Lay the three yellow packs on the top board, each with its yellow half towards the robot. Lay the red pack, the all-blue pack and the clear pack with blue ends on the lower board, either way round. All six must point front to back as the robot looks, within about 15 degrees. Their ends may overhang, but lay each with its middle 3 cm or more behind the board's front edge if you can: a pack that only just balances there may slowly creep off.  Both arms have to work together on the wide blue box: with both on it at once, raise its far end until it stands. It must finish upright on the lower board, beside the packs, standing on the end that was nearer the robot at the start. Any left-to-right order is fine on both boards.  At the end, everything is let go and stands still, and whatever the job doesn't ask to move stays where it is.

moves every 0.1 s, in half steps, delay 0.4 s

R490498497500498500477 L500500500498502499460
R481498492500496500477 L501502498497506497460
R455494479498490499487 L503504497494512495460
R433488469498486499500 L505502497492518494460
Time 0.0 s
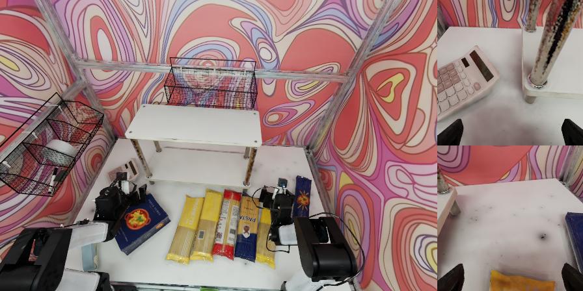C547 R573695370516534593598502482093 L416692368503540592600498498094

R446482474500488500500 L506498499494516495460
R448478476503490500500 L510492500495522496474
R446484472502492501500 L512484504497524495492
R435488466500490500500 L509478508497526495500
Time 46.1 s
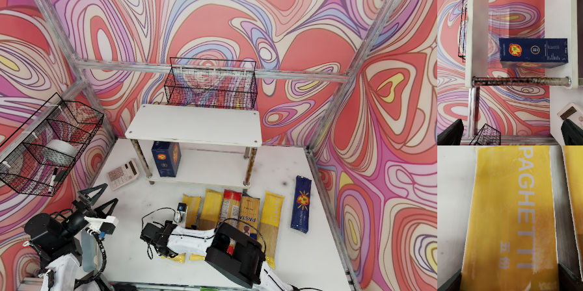C547 R474714334510576564599501484081 L414655340557501582501600498093

R510532488487498494490
R510532488487498494490
R510532488487498494490
R510532488487498494490
R506520489490498497490 L505500497500502500500
R502508491493500499490 L511500496500504500500
R493480497499500504490 L523502493498510499500
R484452500505502509490 L533502491498514499500
R482446501507502511490 L532504492498514499500
R476418504511502514490 L534506489497514497500
R470390509518500519490 L541506487497516497500
R464386512519500521490 L536504488498516499500
R457364512523492526490 L538506487497516497500
R454350512524486527490 L541508487497518497500
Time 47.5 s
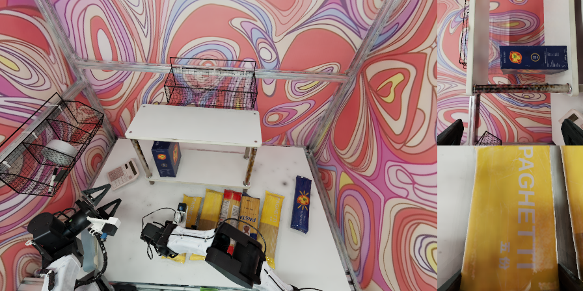C547 R475714333511577563599499484080 L418655340560501580501600498093

R457364514524488524490 L536506488497516497500
R463366511522482523490 L537506489497516497500
R471372507521478519490 L540504489497516497500
R478372505520472516490 L551504485497520497500
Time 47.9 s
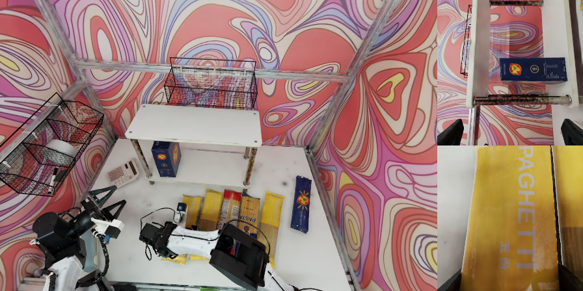C547 R475708331509577563599499487080 L423655338566501575500600499093

R478364505521468519490 L549504483498520499500
R484370513522460523490 L548504485498518499500
R492380519524454524490 L547504487497518497500
R498390524524450524490 L547504489498518499500
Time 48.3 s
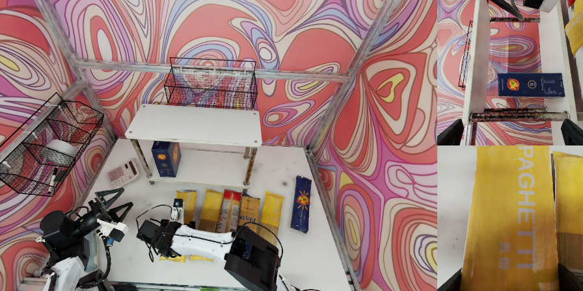C547 R473698330501577564600501498080 L430656336573501568501600498093

R499392536525448526490 L544502490498516499500
R493388541527446530490 L544502490500516500500
R487384538529444531490 L544502490500516500500
R482380535530442532490 L545504492500516500500
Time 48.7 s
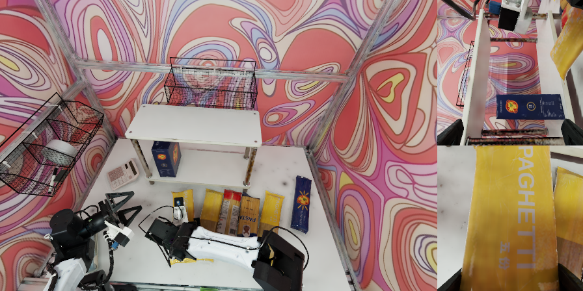C547 R478689327488577562598500520080 L439657334581501558501600498093

R478378534530440532490 L545502492500516500500
R481380533530440532490 L545500492503516500500
R484380533530438532490 L545496492503516500500
R486382530532436531490 L545494492503516500500
